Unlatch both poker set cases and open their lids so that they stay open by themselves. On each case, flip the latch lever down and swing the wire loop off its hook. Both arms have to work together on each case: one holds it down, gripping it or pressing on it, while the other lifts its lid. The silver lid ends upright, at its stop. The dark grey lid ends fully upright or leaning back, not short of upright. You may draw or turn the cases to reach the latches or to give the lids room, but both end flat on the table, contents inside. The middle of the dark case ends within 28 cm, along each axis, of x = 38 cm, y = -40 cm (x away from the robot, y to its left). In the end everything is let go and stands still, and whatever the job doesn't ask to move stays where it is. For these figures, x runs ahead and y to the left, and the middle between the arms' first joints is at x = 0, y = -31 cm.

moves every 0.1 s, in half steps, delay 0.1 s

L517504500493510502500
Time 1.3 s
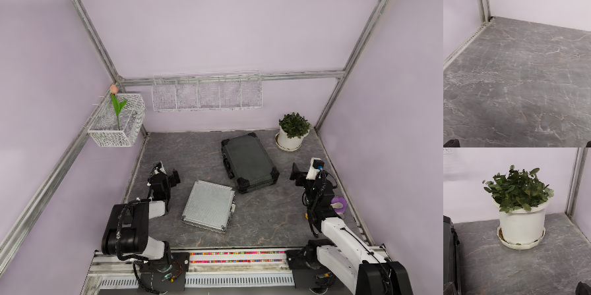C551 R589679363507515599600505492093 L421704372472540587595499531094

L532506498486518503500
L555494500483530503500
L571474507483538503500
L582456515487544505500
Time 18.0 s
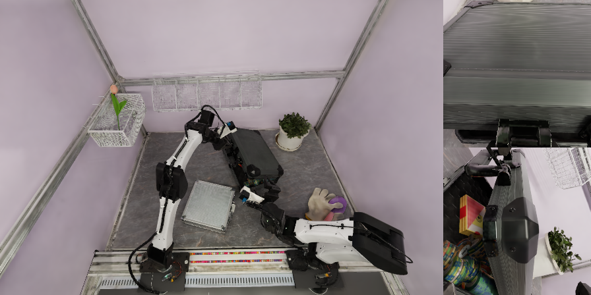C551 R538684345490514599546413517093 L506685400566571523533500406036

L507502493498506496490
R497506509503496497500 L505504491497506497529
R496514516504492496500 L507504487497506497529
R492516540503492494500 L497496497501504499520
R489514561503494494500 L475544520496492510500
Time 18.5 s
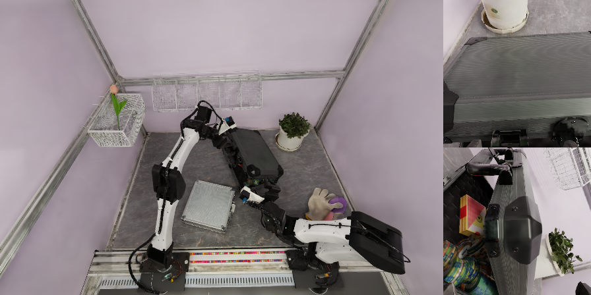C551 R539686346489513598545412517093 L508669396577560522524505403061

R485504571504496498500 L456624543488486513495
R477490550506494503500 L453670552476480522495
R474476527507492507500 L456686555471476528495
R476474510507494507500 L470674554472474532495
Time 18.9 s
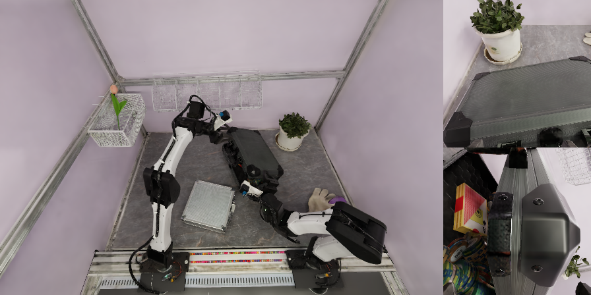C551 R540690355491515598542411518093 L507658394585549522519512403059

R482478507504496504500 L478670549471476533500
R485482507 L478674546468474533500
R486484506 L477676544467474535500
R490490504 L477672544467474535500
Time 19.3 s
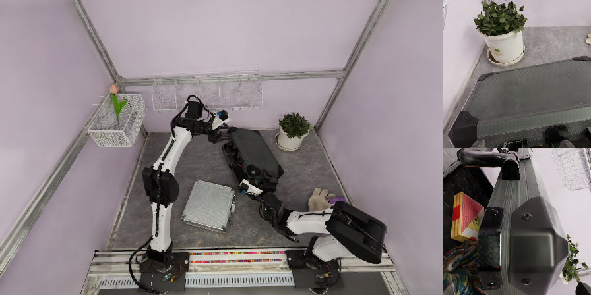C551 R538688355489514598543411517093 L506659395585548522519513403056

R493496502 L476656546472474535500
R496500502 L477638542477476530500
R496504521 L463616539488482519500
R498508534499502499495 L451604528499484504495
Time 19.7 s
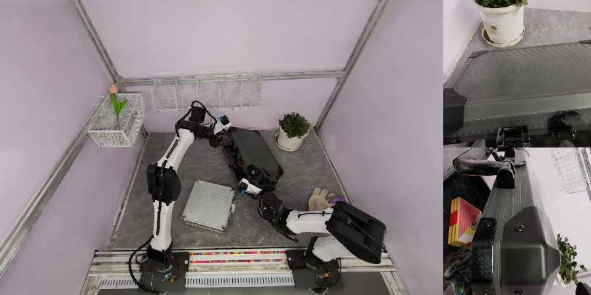C551 R537687356489513599543411517093 L505672397581555520522503403056

R500508541499502499495 L443590523510486490495
R503504528500502500492 L440570517519482480492
R502498513501500501492 L448526525533480471492
R502498504501500501492 L472474535542484476492
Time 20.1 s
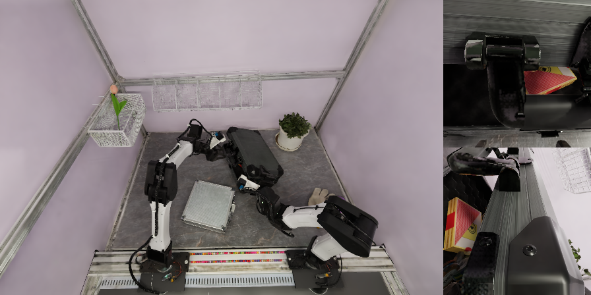C551 R537689361490514598542411517084 L497698393582555517528489405049

R503498503501500501492 L492472543541484478492
R503500503501502501492 L502488544538482478492
R503500503501502501492 L505512535526480481492
R503500503500500500492 L508522535521480487492
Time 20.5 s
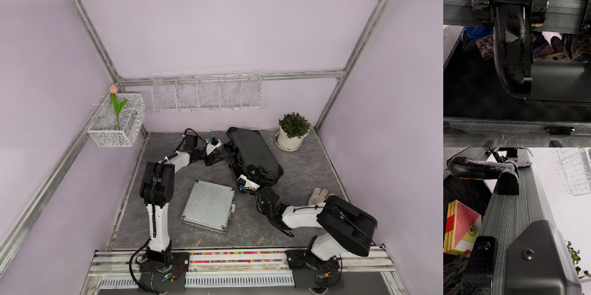C551 R536688361489513598543411517073 L496703393587543526532492406040

R507500496500498500492 L505500541521484492492
R510500490500496500492 L501496540517488497492
R517500480500494500492 L496500533513490501492
R525500471500492500492 L494504527510490504492
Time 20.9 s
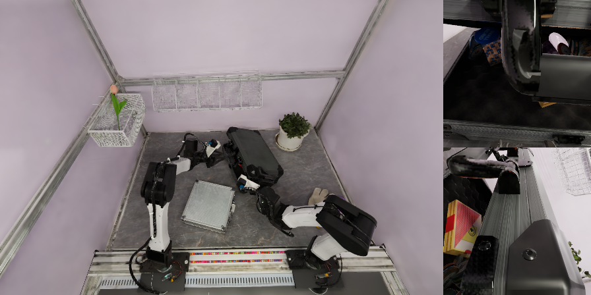C551 R537689361488513598543411517061 L497703395588535532536495407030

R522502474500494500492 L493506524507490504492
R518502476499494499492 L493508524506490506492
R516506477499494499492 L493510521506490506492
R519506477499494499492 L493508519504492504492
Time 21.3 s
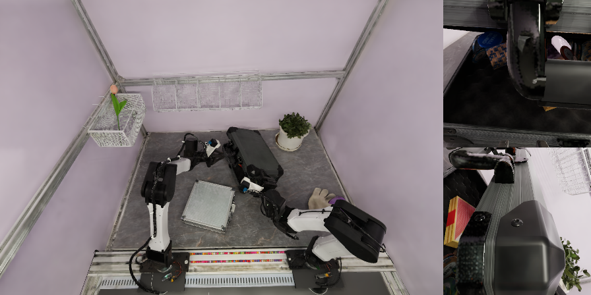C551 R539688358485513598543411518050 L497703396588535533537496407021

R521506475499496499493 L495502514504494504492
R519506480499498499495 L497498509503496503493
R519504480499500499495 L499496504501498501494
R521504481499500499506 L500494503501500501495
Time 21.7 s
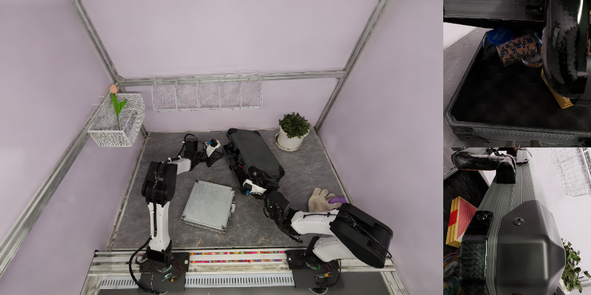C551 R541688357482513598542411520050 L497705398586536536539498408013

R525502480 L501494501501500499495
R522502483 L501494501501502499495
R517502485 L500496500
R513502490 L501496499
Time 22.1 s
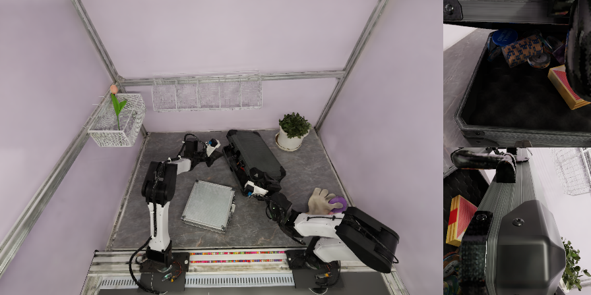C551 R542688355481514597541411521050 L497705398586536537540499408000

R511502491
R513502493
R513502493
R513502493
R510502496
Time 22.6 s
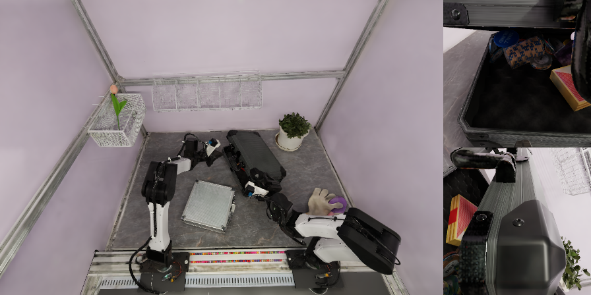C551 R543688354481514597541411521050 L497704398586536537540499408000

R508502497
R508502497
R507502498
R506502497
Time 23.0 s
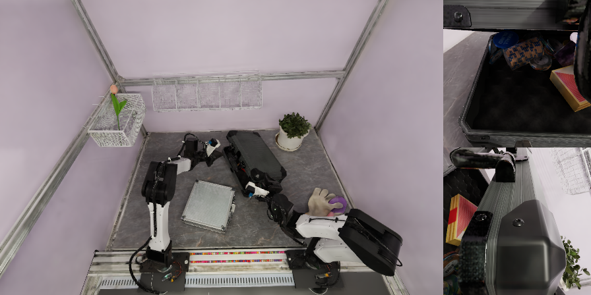C551 R543688354481514597541411521050 L497704398586535537539499408000

R506502500
R506502500
R504502498
R503502500
R504502501
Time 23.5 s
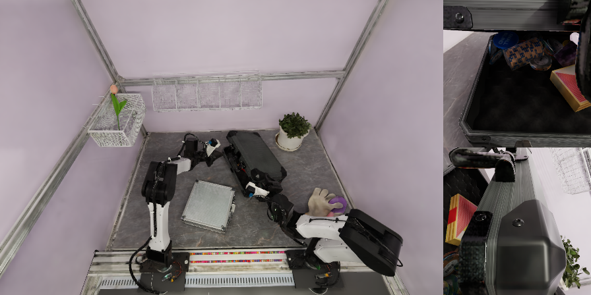C551 R543688354481514597541411520050 L497704398586535536539499408000

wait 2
L507504513
L518506525
L533512535501502501500
L547520534
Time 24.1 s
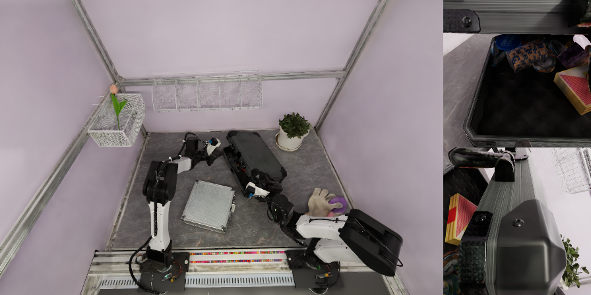C551 R543688354481514597541411520050 L497704400586535536539499408000

L544536523
L533550515
R500506500499500501500 L513552510
R501512499496500502500 L502542513499494501500
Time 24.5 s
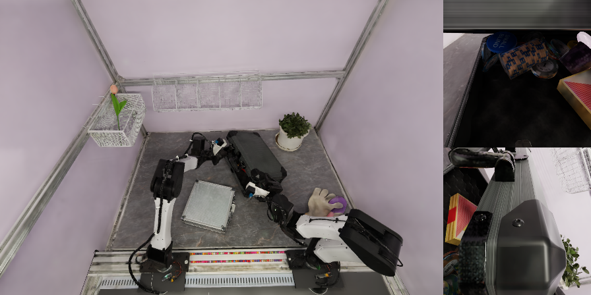C551 R543688354481514597541411520050 L505709402588535533535499406000

R500510500490500507500 L497528511500494503500
R500508500486500512500 L496528510497494503500
R507498504481500523500 L494528506494494503500
R513488507477498533500 L493528507493494504500
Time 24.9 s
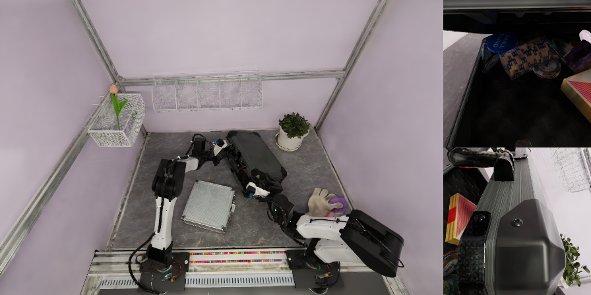C551 R544688353482515597542412521050 L506710403588533533535501406000

R523472514473496549500 L493530507494492506500
R529456519473496563500 L493530507494492506500
R532446525473496574500 L493528504493494504500
R536446526472498578500 L493528504493494504500
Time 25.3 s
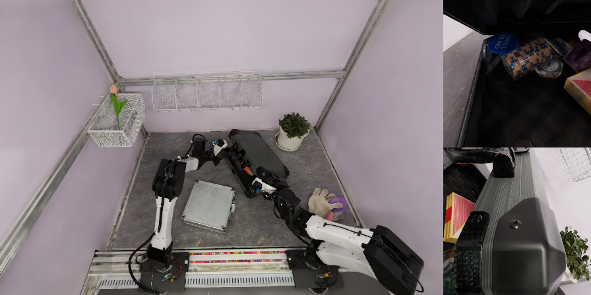C551 R549685354479521596551419529050 L506710403589532533535501406000

R540450527472498578500 L496528502493494504500
R544452529469500578500 L496528499493496504500
R547456529469500578500 L494526497492496506500
R550460529471500577500 L493526496492496506500
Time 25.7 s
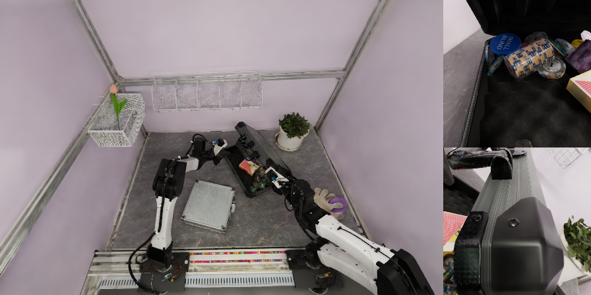C551 R557678358473523594571439535050 L506710404588532534536502407000

R554468527469500576500 L496524496493496504500
R557472527469500576500 L494524494492498503500
R559478528469500573500 L494524494492498503500
R560484527469500570500 L494524494493498504500
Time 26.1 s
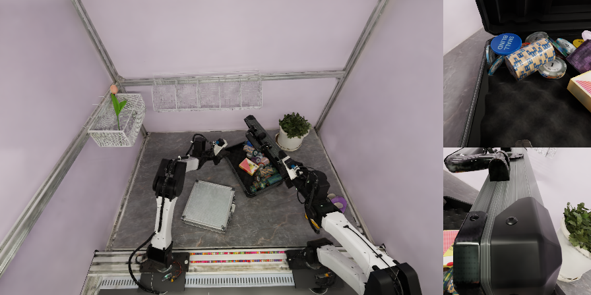C551 R567673363467522592585465539050 L506710404588532535536502407000

R561492525468500569500 L498524493493498504500
R560498524470500566500 L497524494492498503500
R541500515476500551500 L496524493492498503500
R536506512477500544500 L494524494493498504500
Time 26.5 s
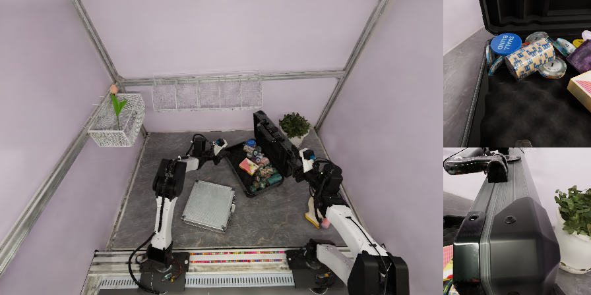C551 R576672367462521590591492540050 L506710404588532535536502407000

R534508511477498539500 L497524494493498504500
R534510511477498539500 L498524493492498503500
R531512508478498534500 L496524493492498503500
R526512505481500529500 L496524493492498503500
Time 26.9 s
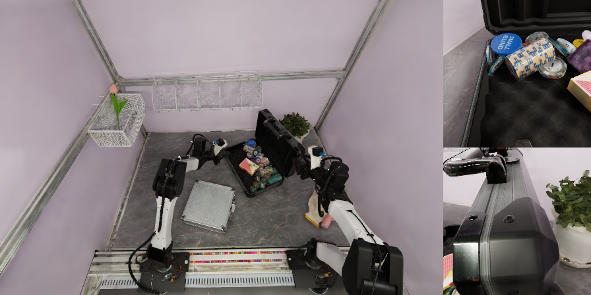C551 R582673370460521589592507539050 L506710404588532535536502407000

R521514504481500526500 L496524493492498503500
R520514502482500522500 L496524493492498503500
R521516501482500522500 L496524493492498503500
R523518502481500520500 L496524493492498503500
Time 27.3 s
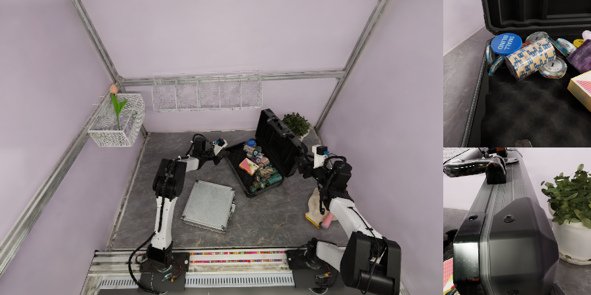C551 R584673371459520589591515538050 L506710404588532535536502407000

R523518502481500520500 L497524492492498503500
R517516500482500516500 L497524492492498503500
R513516498485500513500 L497524492492498503500
R511514497485500510500 L496524493492498503500
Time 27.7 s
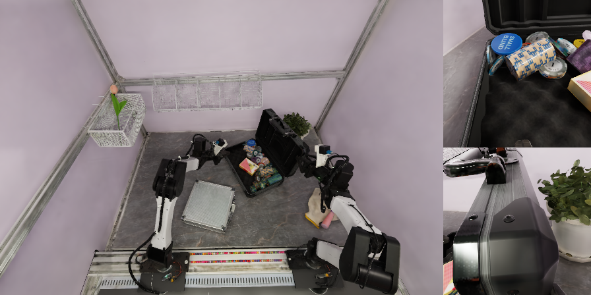C551 R586674372459520589591519538050 L506710405588532535536502407000

R511514497485500510500 L496524493492498503500
R511514497485500510500 L496524493492498503500
R511514497485500510500 L496524493492498503500
R508514497487500510500 L496524493492498503500
R507512496487500510500 L497524492492498503500
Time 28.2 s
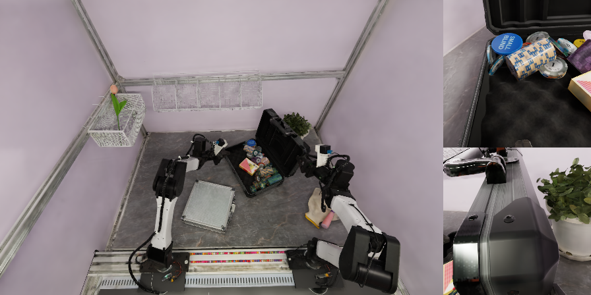C551 R586674372458521589590521538050 L506710405588532535536502407000

R507512496489500509500 L497524492492498503500
R506512494489500509500 L497524492492498503500
R504512496489500506500 L496524490492500503500
R501512496489500506500 L496524490492500503500
